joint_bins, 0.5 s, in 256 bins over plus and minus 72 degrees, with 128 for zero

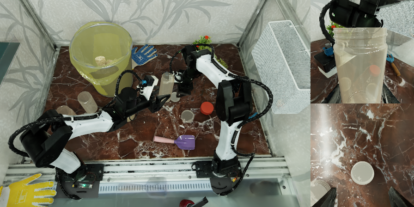R joints 16 116 93 -63 -19 -74, 374 -145 84, -1 34 -94, 100 1 -1, 76. L joints -48 91 42 39 9 -12, 286 -65 196, 51 -84 -17, -81 -54 24, 54. Camera -127 -12 887, 46 -2 -89, -3 -100 1

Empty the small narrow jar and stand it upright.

128 128 128 128 128 128 209 123 161 129 161 124 141 37
